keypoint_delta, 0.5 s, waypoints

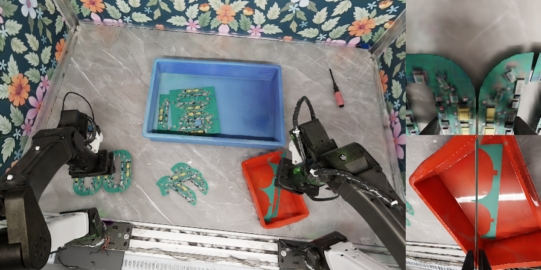R 216 700 157, -23 97 5, 94 24 -25, 2. L -293 806 215, 8 100 -2, 99 -8 8, 68. Camera 824, 2 92 38, 100 -2 0

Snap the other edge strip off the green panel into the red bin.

R500500500504501499496499501 L496504504497505509473496503
